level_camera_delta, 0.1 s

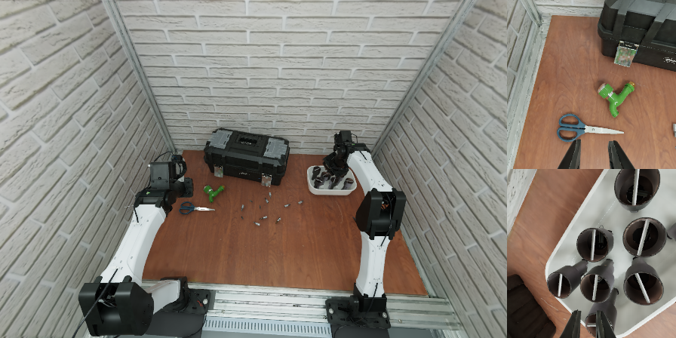R 347 733 607, -1 92 40, 53 34 -78, 16. L -268 636 461, -1 70 72, 100 1 1, 21. Camera 870, -1 77 64, 100 1 0

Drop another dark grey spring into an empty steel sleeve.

R446496477494475491501 L500500500500500500501
